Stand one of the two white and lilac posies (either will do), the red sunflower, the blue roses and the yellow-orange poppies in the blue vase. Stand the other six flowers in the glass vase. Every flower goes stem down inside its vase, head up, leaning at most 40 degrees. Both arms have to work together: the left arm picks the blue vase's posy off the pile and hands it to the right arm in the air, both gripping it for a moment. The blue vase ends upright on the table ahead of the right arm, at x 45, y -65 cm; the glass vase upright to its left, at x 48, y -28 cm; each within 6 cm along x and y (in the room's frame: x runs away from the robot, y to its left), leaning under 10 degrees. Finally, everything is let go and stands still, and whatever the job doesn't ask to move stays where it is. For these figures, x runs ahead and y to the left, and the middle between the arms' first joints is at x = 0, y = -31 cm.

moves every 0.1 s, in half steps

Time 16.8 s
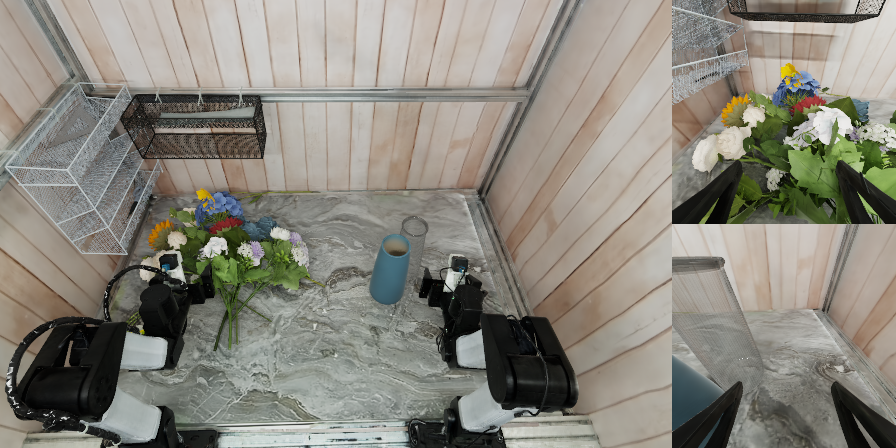C551 R569700375507528596600499493094 L404696374492523597600498508094

L505456484487502501500
L511410471476506501500
L517368466468508501500
L521374466457510504500
L535450467431512504482
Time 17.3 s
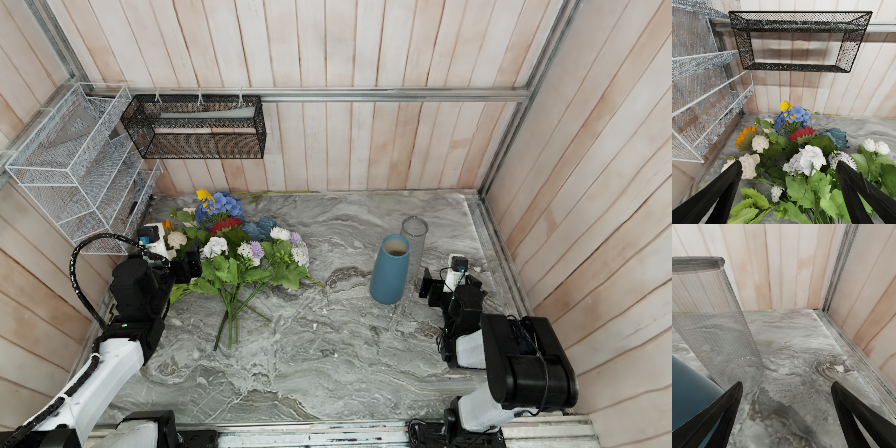C551 R569700375507528596600499493094 L406666372494524597600499507090

L543506468415516504482
L546520475412516504471
L546508479419516506480
L548494483426516506471
L547486482429516508480
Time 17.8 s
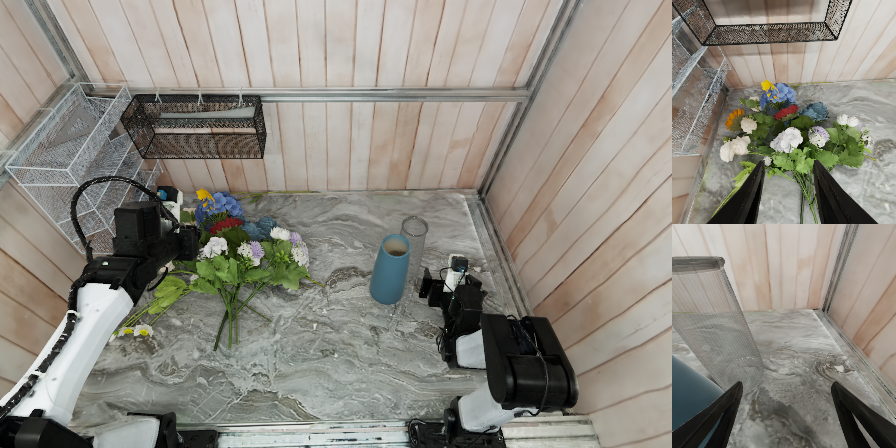C551 R569700375507528596600499493094 L416658374502562579600502496043

L545480481432516507483
L544476478432516507493
L544476475432516507500
L545476469430516506500
L528496459445512506500
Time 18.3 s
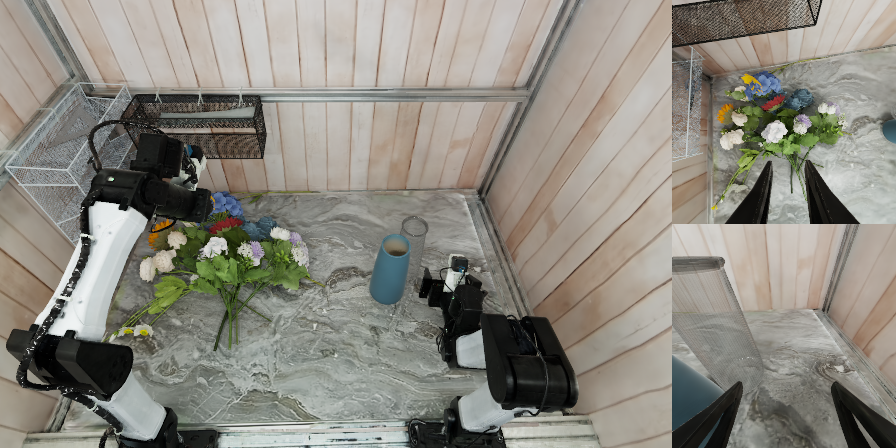C551 R569700375507528596600499493094 L425647380506581558599502487031

L512516446457508504500
L499530438467504503500
L499516457480504502500
L501506475488502500500
L502502482494502499500
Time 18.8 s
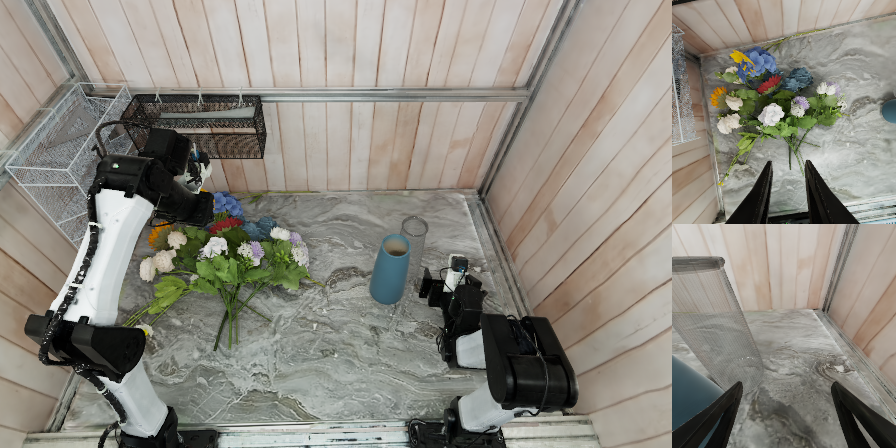C551 R569700375507528596600499493094 L426650375505590543599502484031

L503498488
L503498495
L502498497
L501496498
L500496500
L500496500
L500496500
L500496500
L500496500
L500496500
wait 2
L501518479496494500500
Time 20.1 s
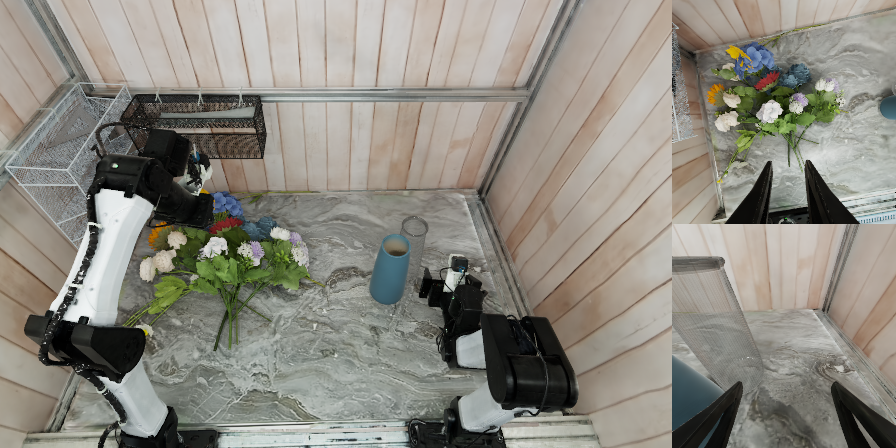C551 R569700375507528596600499493094 L426650373506591541599501483031

L503540457490490501500
L502556440486484500500
L499558441486478500500
L495560447487474501500
L494564449486474503500
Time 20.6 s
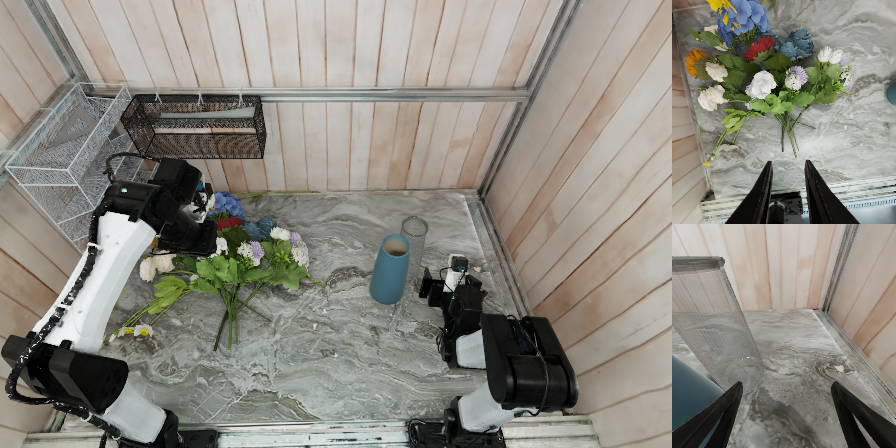C551 R569700375507528596600499493094 L428659361505594533599498488031

L494566449486474503500
L495566447486474503500
L493562451486474503500
L493544465491478504500
L492538471491480504500
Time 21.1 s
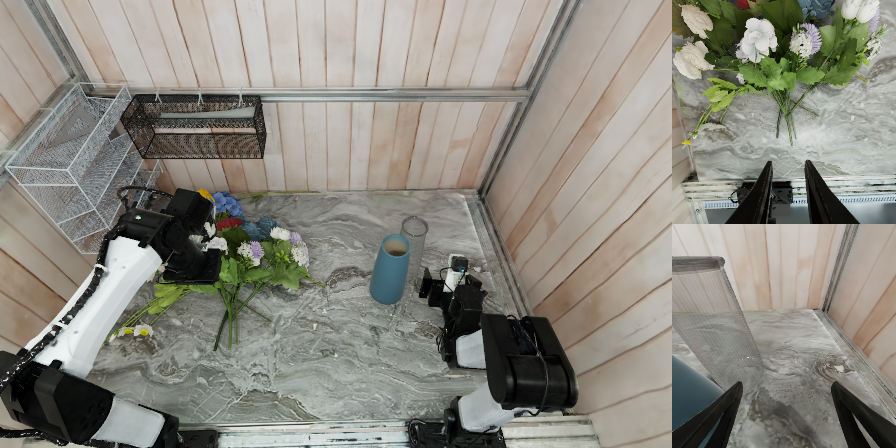C551 R569700375507528596600499493094 L429671349502597524600498500031

L492536476492482505500
L490538470490482505500
L491536473490484505500
L490530478491486506500
L490526482491488506500
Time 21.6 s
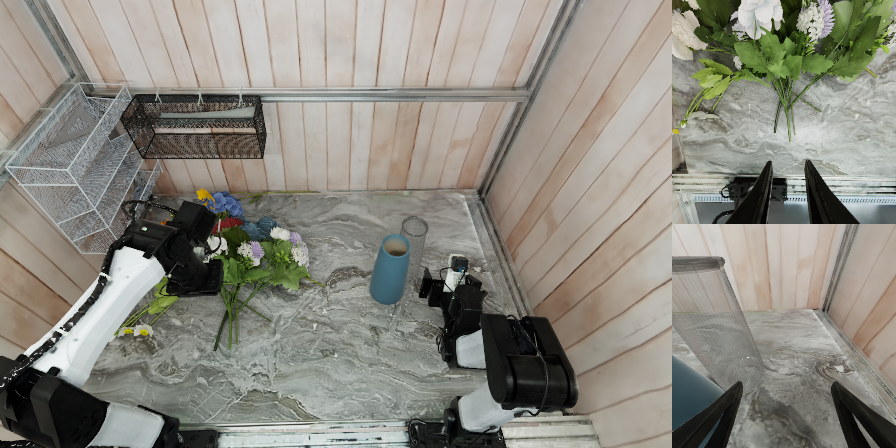C551 R569700375507528596600499493094 L429676345501598520600498507031

L490524482493490507500
L488524481493490507500
L487526480491490506500
L488524481491490506500
L488520485494492506500
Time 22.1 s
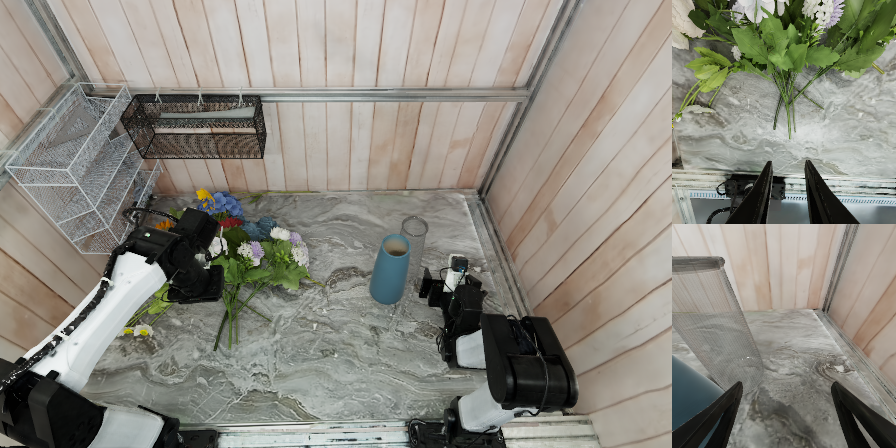C551 R569700375507528596600499493094 L429678342500598518600498509031

L490516489494492506500
L488512493494494506500
L490512494494494506500
L490512494494494506500
L490512494494494506500
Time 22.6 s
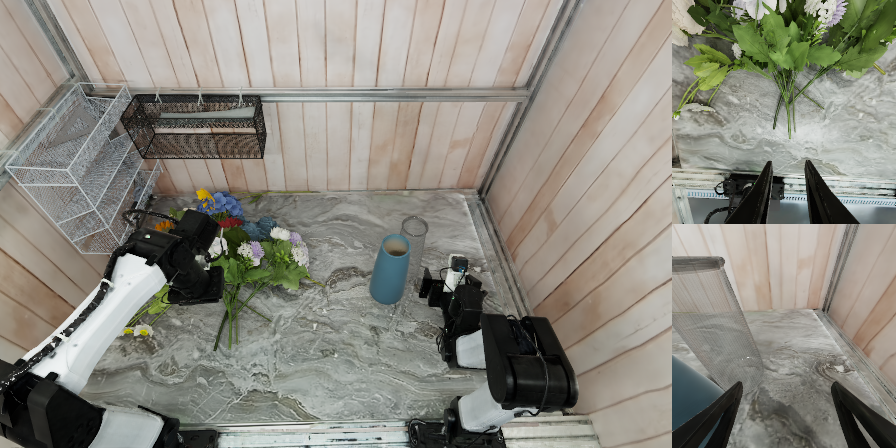C551 R569700375507528596600499493094 L429679342500598518599498511031

L490512494494496506500
L490510494494498506500
L493510493495498504500
L496508495495500504500
L498506496
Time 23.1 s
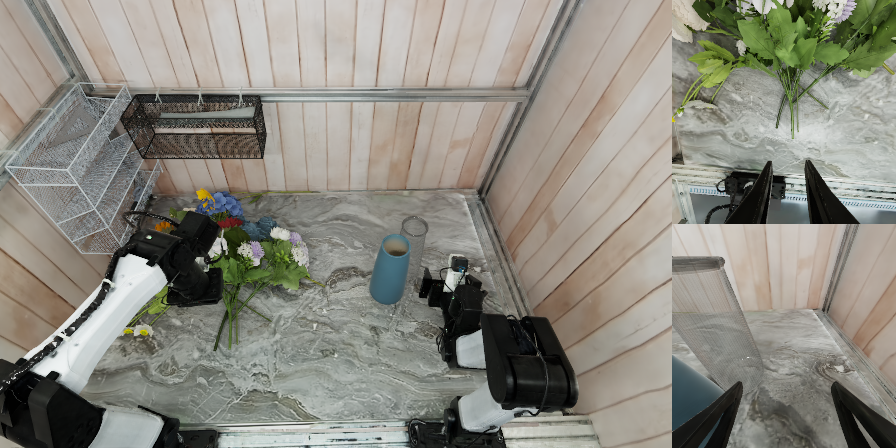C551 R569700375507528596600499493094 L428680341497599517599500512031

hold
hold
hold
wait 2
R496486476493496500500 L506528499507498500492
R490474451486494500500 L509556496515494502492
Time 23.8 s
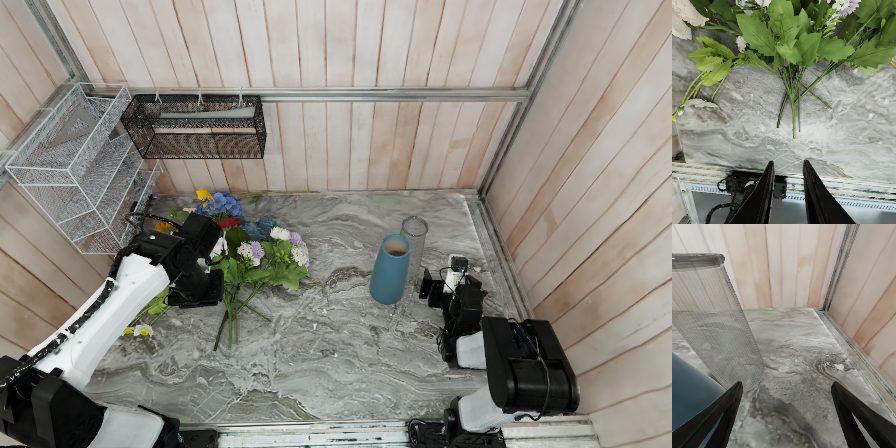C551 R569700375507529596600499493094 L428681341496599516599502512028

R484462431481490500500 L513580494522490502500
R486488444480492502500 L511548505524490499500
R483522440466490502500 L513540520533488497500
R481536436457490501500 L516546527537486497500
R477512427460490501500 L517566515536486499500
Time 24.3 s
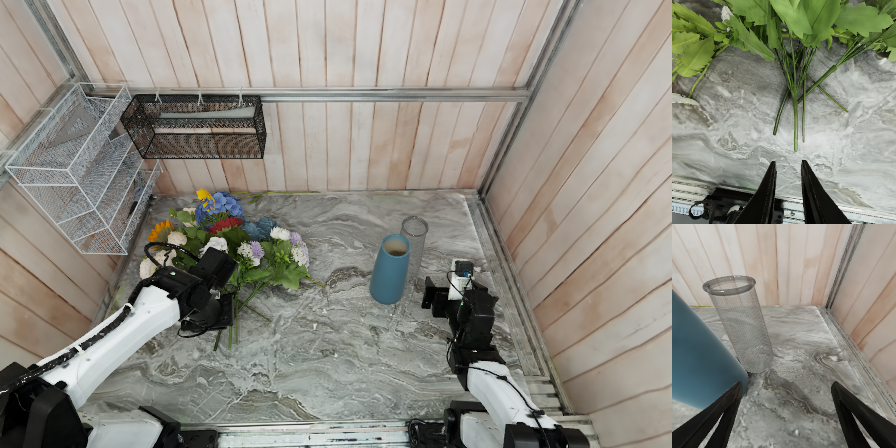C551 R566690363502535594600499498094 L430699336491597522599505516024

R482490449474492500500 L514544518530488497500
R470490453471490501500 L512534533531488496500
R458492450466488502500 L511532542530490493500
R457490452468490501500 L508536533525492494500
R454470460476494501500 L506534532519494496500
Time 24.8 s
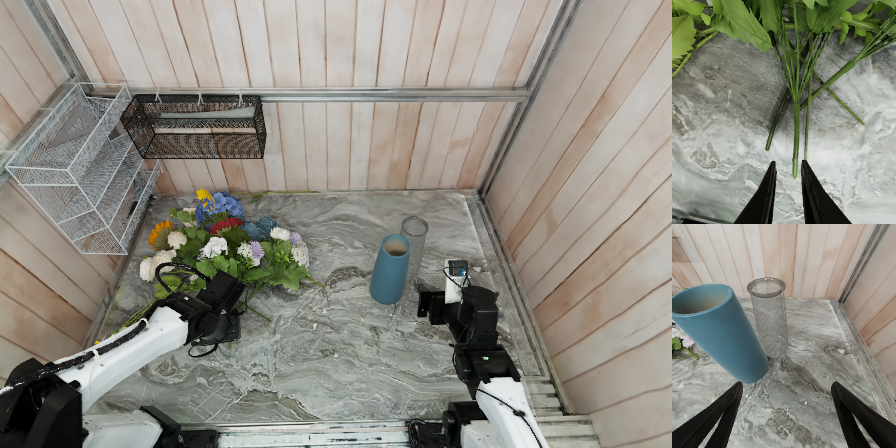C551 R558683355493545589600499509094 L430710336489594531598504521024

R452470468475498499500 L507530538517496496500
R452468475477500500500 L506530536512498496500
R455468486478504498500 L502534534509498496500
R459472493482508498500 L500534533509498496500
R461472499485508498500 L500534531508500498500
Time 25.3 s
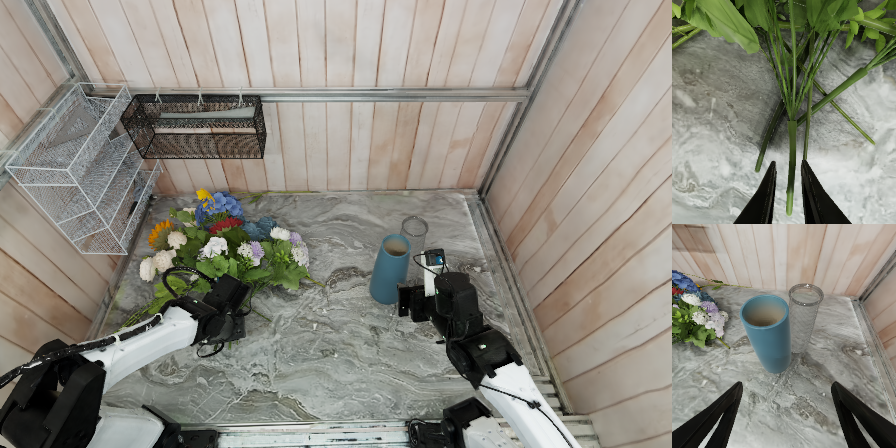C551 R543675352485555582598500518094 L431717340489594533597503522024

R481480500491510499500 L500522523508500498500
R493486512496512500500 L502508520508502498500
R496490518498512499500 L501498517508500498500
R489488526500510500500 L499498513507500497500
R486482526503506502500 L498498511
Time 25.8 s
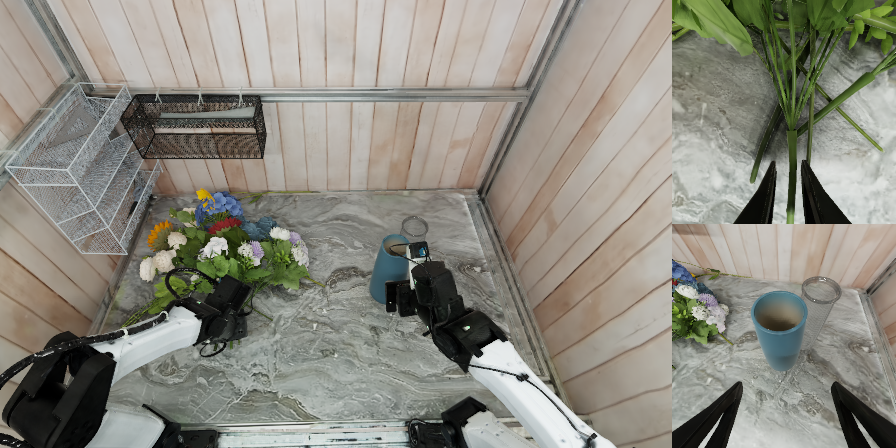C551 R538677354488562578599498517094 L431719342490593535597502522024

R490476524507506504500 L496500510
R491470525510506504500 L499500506
R489468526511506505500
R489470526510506504500
R489472526510506504500
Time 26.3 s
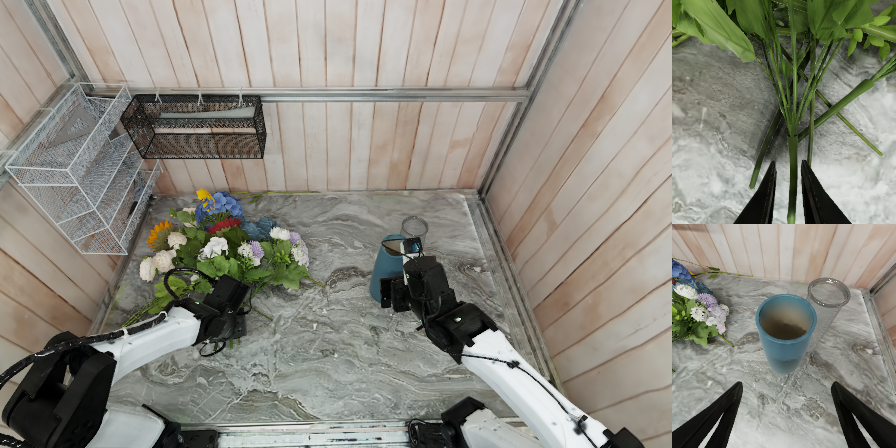C551 R536677357488563577599498517094 L431719343490593537598501522024

R490472524508506505500
R494472520510506506500
R498470515510506506500
R500472512511506505500
R500472512510506504500
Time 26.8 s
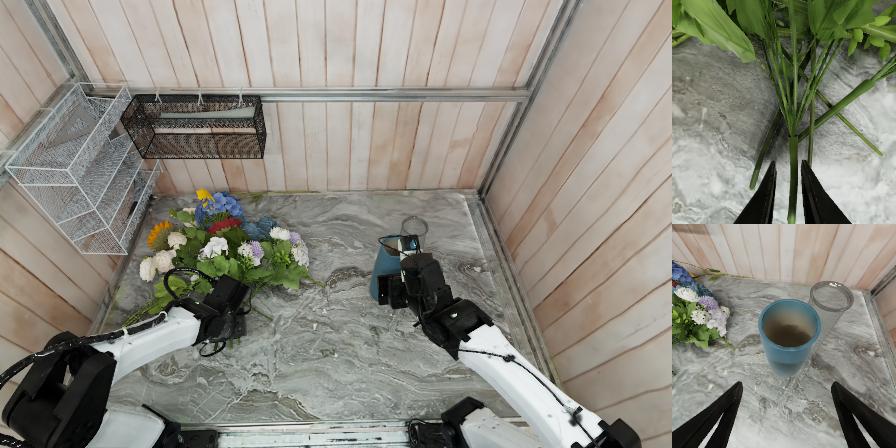C551 R535677358488562577599498517094 L431719343490593537598501522024

R500474512510506504500
R503474511510506504500
R501476510507504504500
R500484507505502503500
R501490503
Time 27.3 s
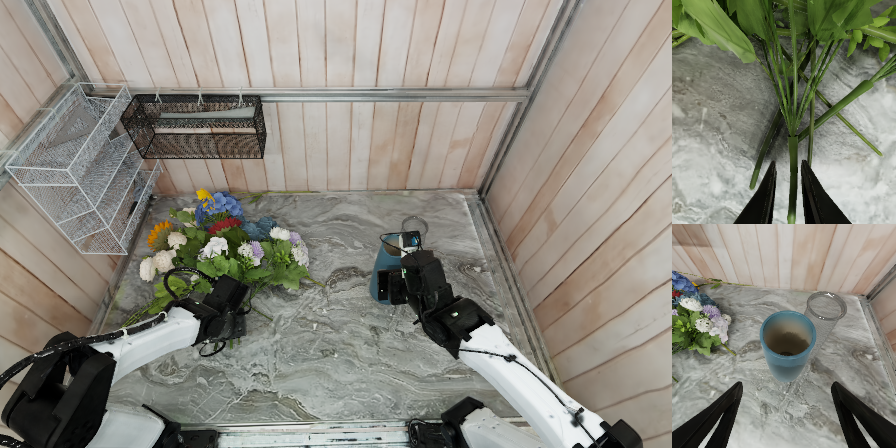C551 R535674359489559580599499515094 L431719343491593537598501522024

hold
hold
hold
L501500498500500500477
L501500498500500500477
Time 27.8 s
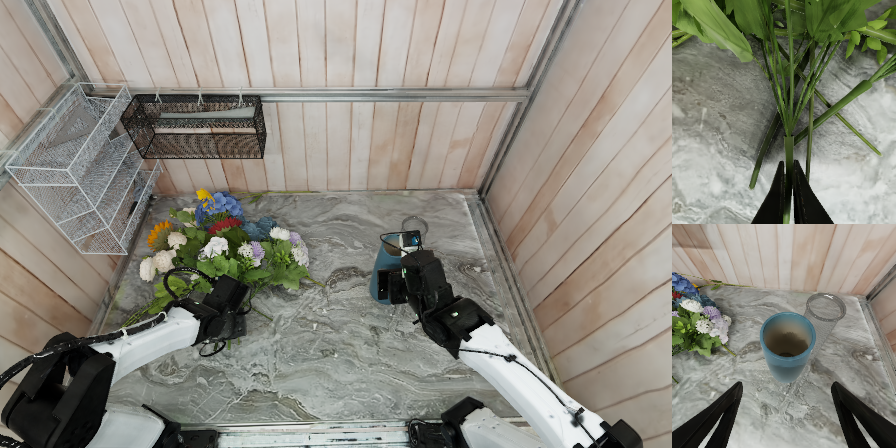C551 R535674359489559580599499515094 L431719343491593537598501522007

L500500500500500500493
L500500500500500500495
L500500500499500502495
L500500500499500502495
L501484494494498487495
L504468490489496472495
L507454485485496460495
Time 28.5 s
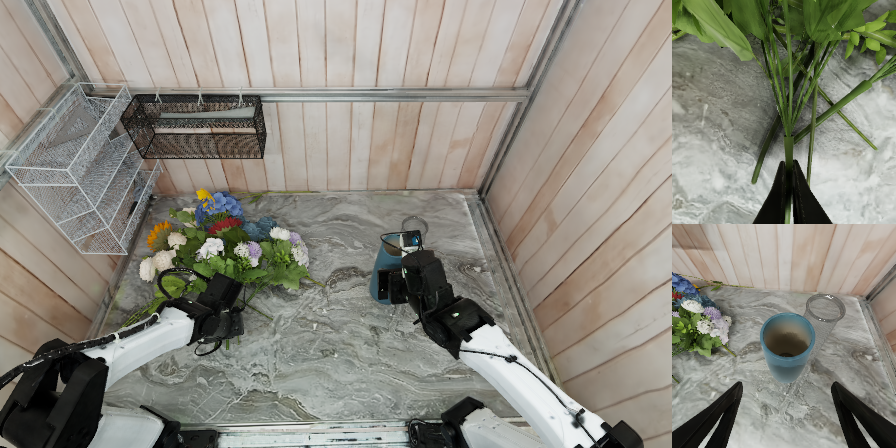C551 R535673359488558580599499515094 L430717342497594535597494524006

L514446485482496453495
L518446483479498451495
L523446479478500448495
L525446475476500447495
L527446472477502446495
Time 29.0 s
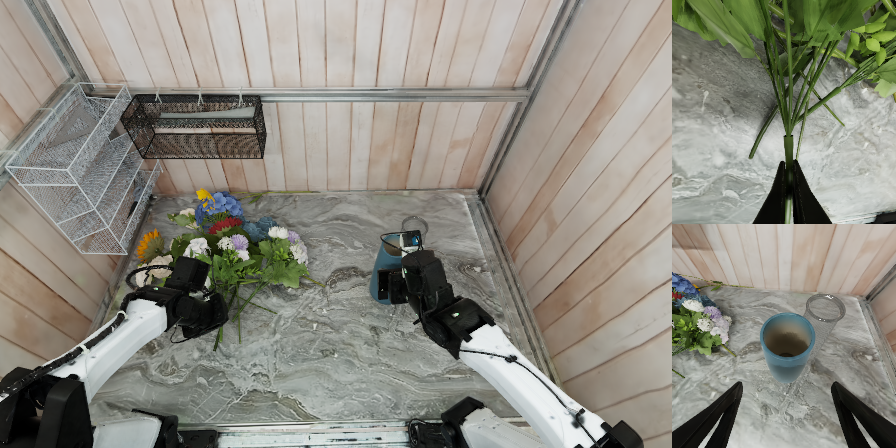C551 R535673359488558580599499515094 L429707342521594527590471533006

L529444473476500445495
L530444474477498443495
L533442478477494443495
L533442478477492443495
L531442481477490443495
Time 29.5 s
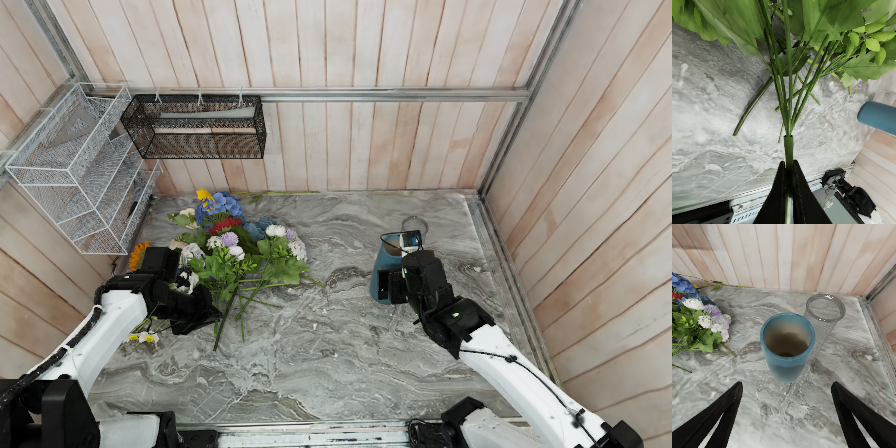C551 R535673359488558580599499515094 L430697340546586522575450543006

L529444483474488444495
L528442485474488444495
L528440485473488445495
L527430479475490461495
L528420475477492476495
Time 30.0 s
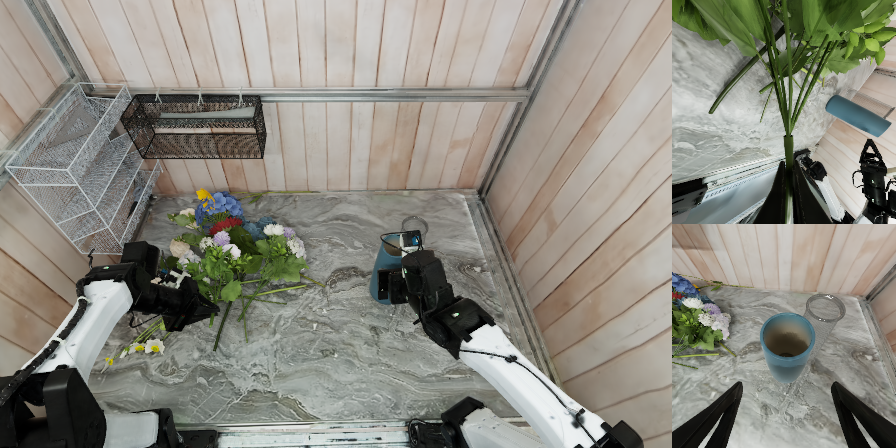C551 R535673359488558580599499515094 L431688339563576518557439555006

L524406473482496496495
L521400471485498509495
L517398466487500520495
L508406460486498526495
L502442466485496521495
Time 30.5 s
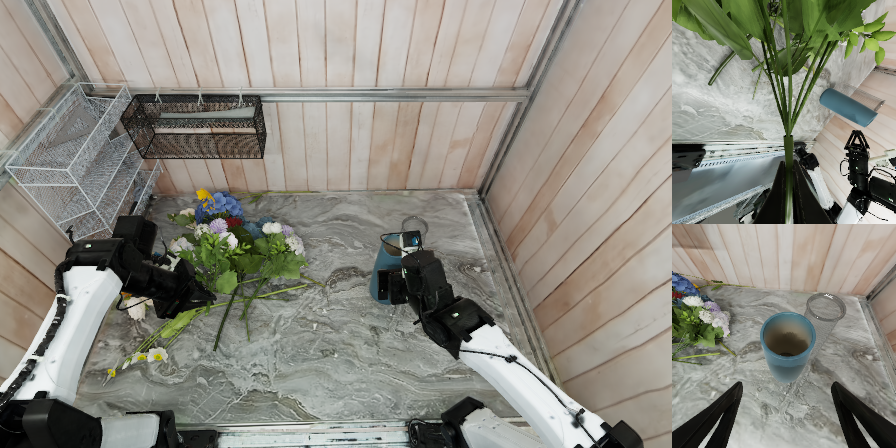C551 R535674359488559580599499515094 L435670336558580516561445557006

L497474475487494513495
L496498481487496506495
L497500489491498504495
L501496494
L502494497
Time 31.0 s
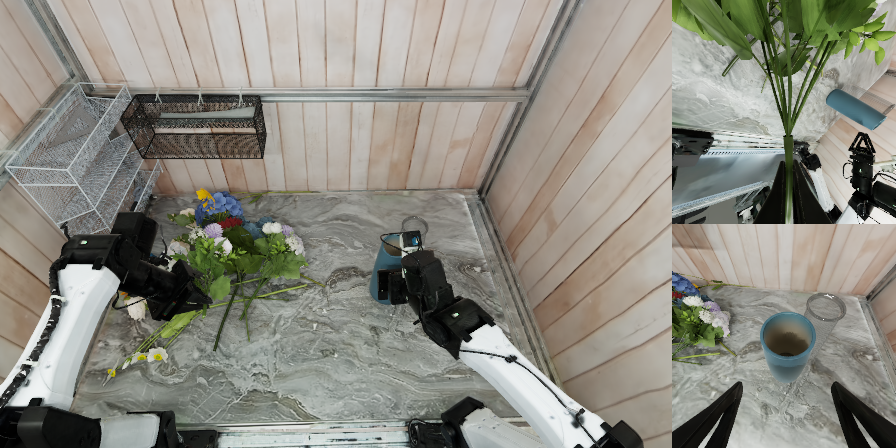C551 R535674359488559580599499515094 L434667333552584512563452561006

L503494499
L502494504
L502498504
hold
hold
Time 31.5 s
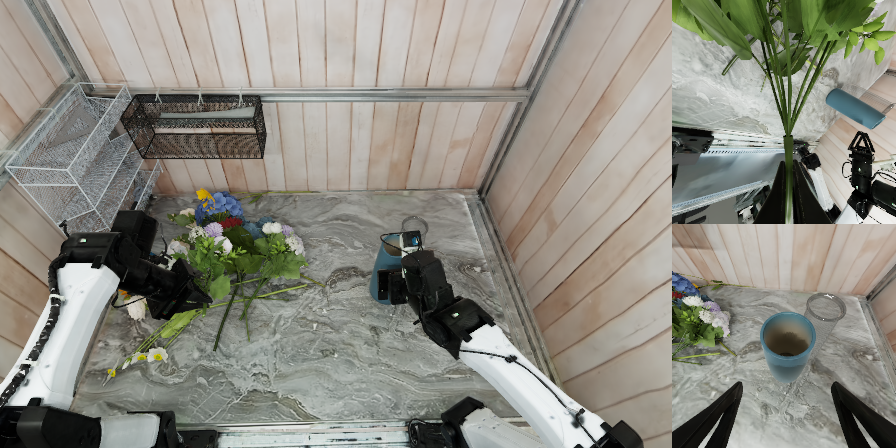C551 R535674359488559580599499515094 L434666333552584512563452561006

hold
hold
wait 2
L489506495503494514495
L476510492505488529495
L467512489508484543495
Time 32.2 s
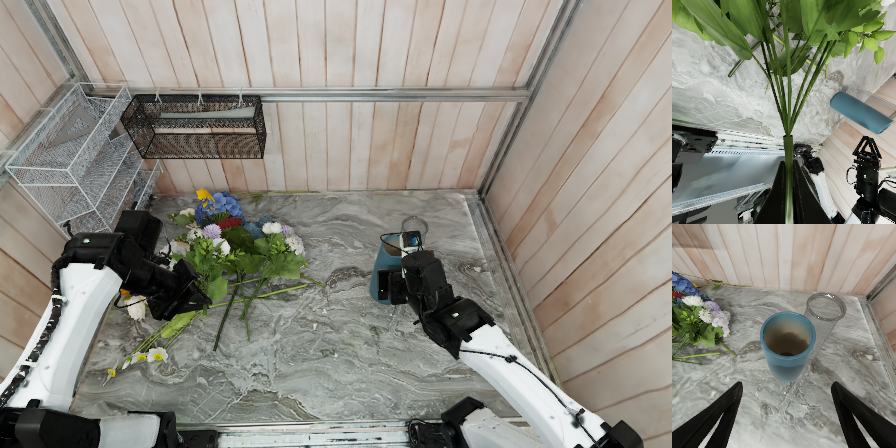C551 R535674359488559580599499515094 L433667332546588512566457562006

L456514487511480550495
L451518488511476554495
L444524491510472556495
L442524494512472557495
L439522495513470558495
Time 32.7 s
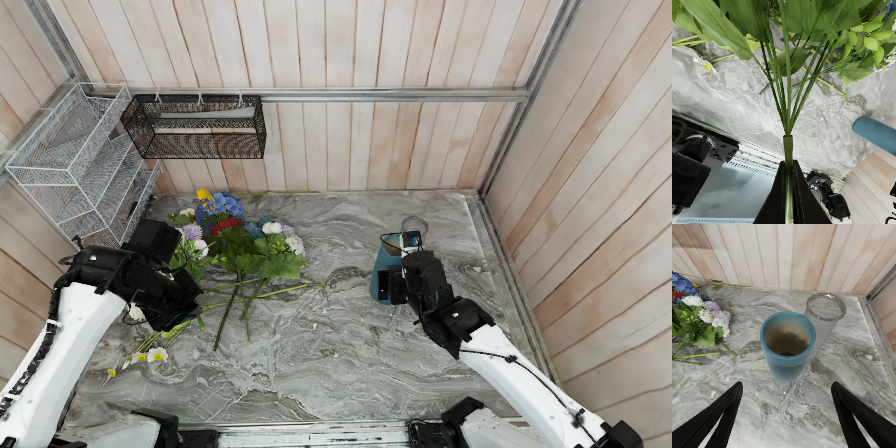C551 R535674359488559580599499515094 L428670329516597520571475566006

L437518496513470558495
L435516495515470559495
L433518494513468558495
L432520488513466555495
L430522484511460550495
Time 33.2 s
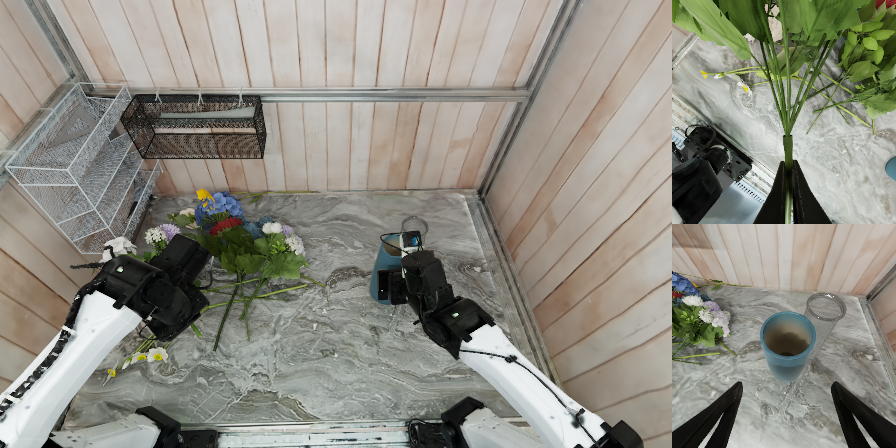C551 R535674359488559580599499515094 L422673327484595525567492574006

L430526480510458544495
L430530475508452536495
L433534472505450529495
L435540469504446524495
L437544465503442518495
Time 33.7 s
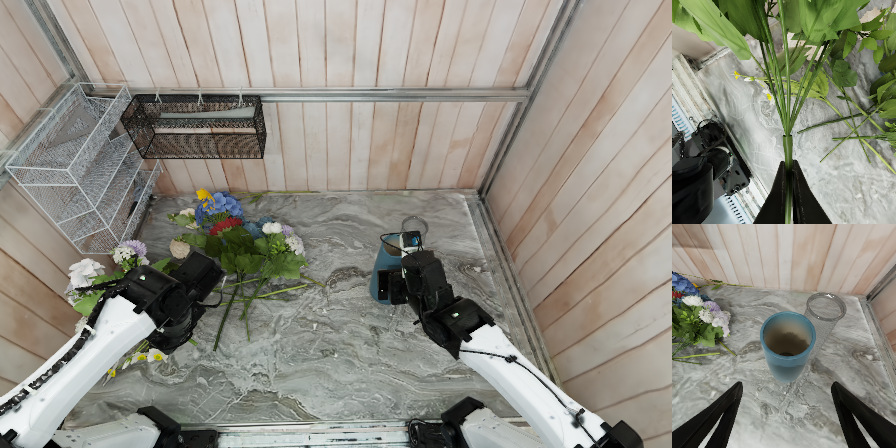C551 R535674359488559580599499515094 L414681323464592519546500589006

L438548464501440513495
L440548465503440511495
L444550465504440509495
L447550464502442508495
L448552463503442507495
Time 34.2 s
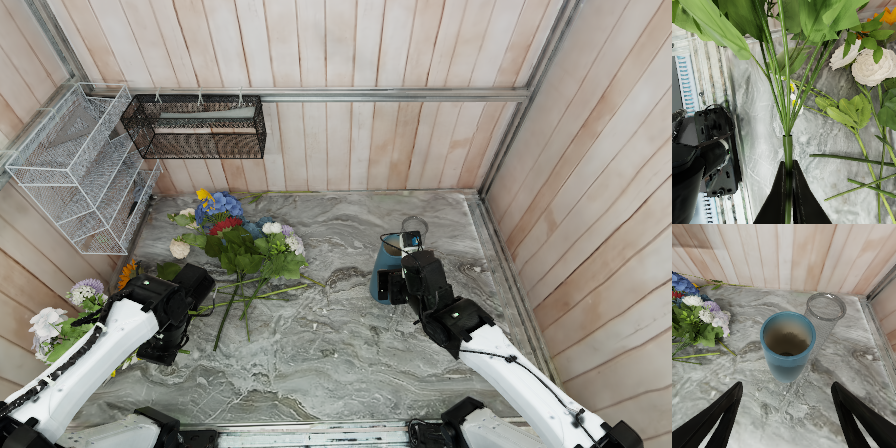C551 R535674359488559580599499515094 L406689318458591505514501599006

L451554462501442506495
L460568466500452504495
L469580471498460503495
L479566477498474503495
L488568485499484502495
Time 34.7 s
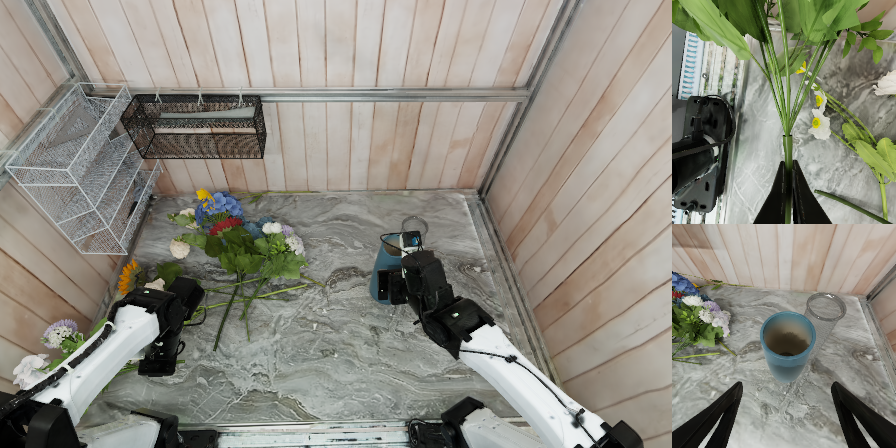C551 R535674359488559580599499515094 L400703313458590493484501599006

L491566492501492503495
L491570487498494503495
L490562489498496503495
L491550492
L490536489
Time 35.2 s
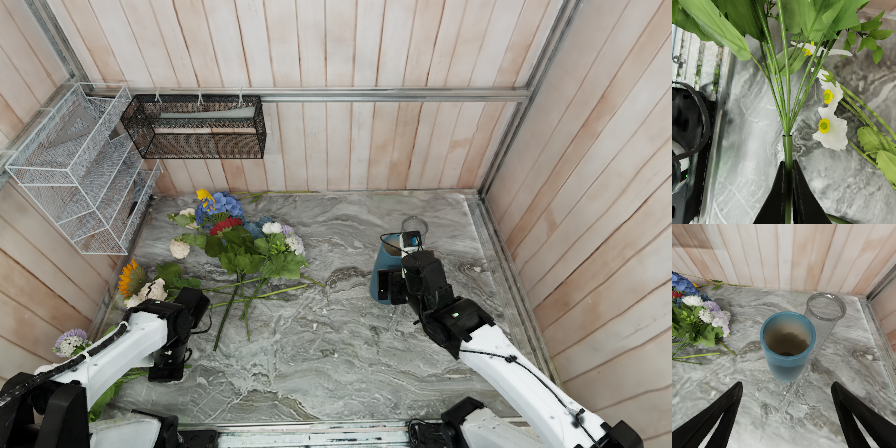C551 R535674359488559580599499515094 L400713313458591494483499599006

L490530486495496504495
L488528481495496504495
L488528478492496505495
L487528475492496505495
L489526476492496505495
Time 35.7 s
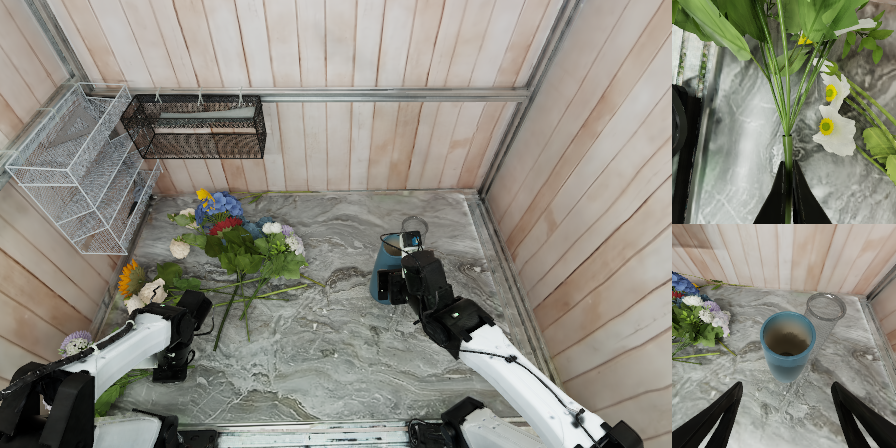C551 R535674359488559580599499515094 L400717314459591495483498598006

L489526476492498505495
L487522475492498505495
L487516475492498505495
L487512475492498505495
L488510474491498504495
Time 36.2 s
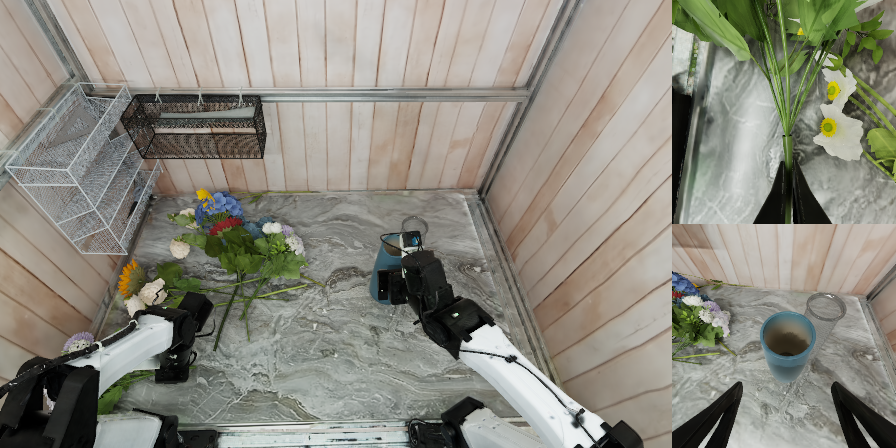C551 R535674359488559580599499515094 L400720315459591496482497598006

L487508471490498505495
L487508471490498505495
L486508470488498504495
L488506474490498505495
L490502482492498505495
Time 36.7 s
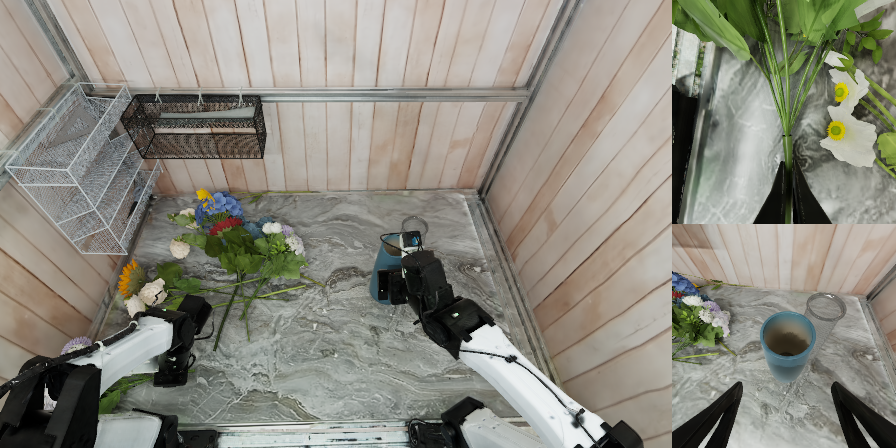C551 R535674359488559580599499515094 L399721313459591493481499598006

L494498487495500504495
L494498491
L494498494
L495498497
L497496501
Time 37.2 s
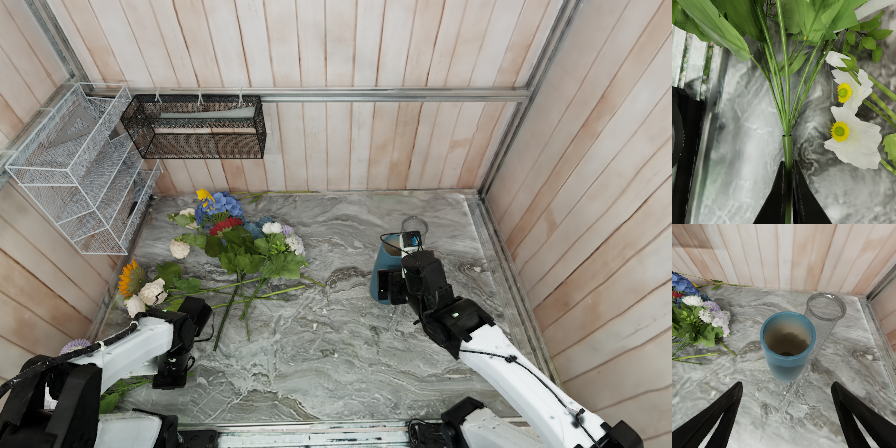C551 R535674359488559580599499515094 L399721311458590491481501598006

hold
hold
hold
hold
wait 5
R499518525 L501500503501500498525
